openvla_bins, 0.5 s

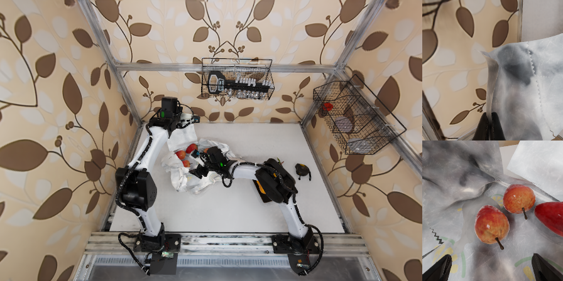R -91 137 959, -80 7 59, 37 -72 58, 85. L -163 -132 876, 4 -31 95, -9 95 31, 2. Camera 890, 0 -62 -78

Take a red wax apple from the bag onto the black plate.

104 131 144 129 138 138 236 128 128 128 128 128 128 0
